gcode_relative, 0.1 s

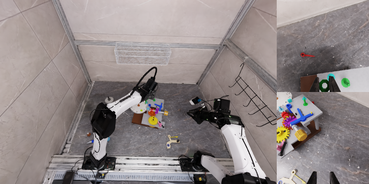R 259 -264 222, 59 45 -67, 61 -79 1, 20. L 432 -14 207, 67 -25 -70, -36 -93 -1, 15. Camera -119 83 849, 65 -1 -76, 1 -100 3

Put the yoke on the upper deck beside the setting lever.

T1 G91 G1 X0.0 Y0.0 Z0.0 A0.0 B0.0 C0.0 S19.6
T2 G91 G1 X-4.8 Y-7.2 Z-2.6 A-0.1 B-0.2 C0.3 S0.0
